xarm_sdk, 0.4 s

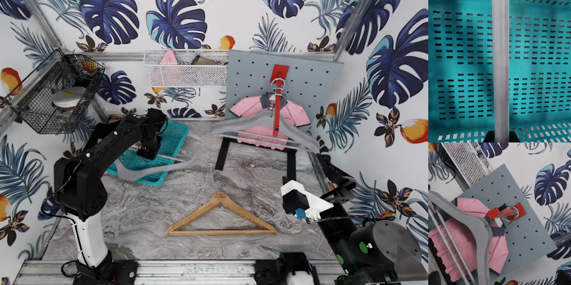R 165 -263 423, 97 25 2, 12 -55 83, 93. L 421 206 130, 24 20 -95, 95 -26 18, 9. Camera -55 -61 798, 63 0 -78, 0 -100 0
right.set_servo_cartesian([164.5, -262.5, 423.1, 88.5, -34.0, 105.1])
right.set_gripper_position(849)
left.set_servo_cartesian([421.1, 206.2, 130.2, 169.1, -14.5, 77.6])
left.set_gripper_position(84)

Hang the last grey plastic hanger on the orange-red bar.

right.set_servo_cartesian([164.7, -262.5, 423.2, 88.5, -34.0, 105.1])
right.set_gripper_position(850)
left.set_servo_cartesian([406.4, 181.6, 187.8, 161.3, -30.9, 68.1])
left.set_gripper_position(0)
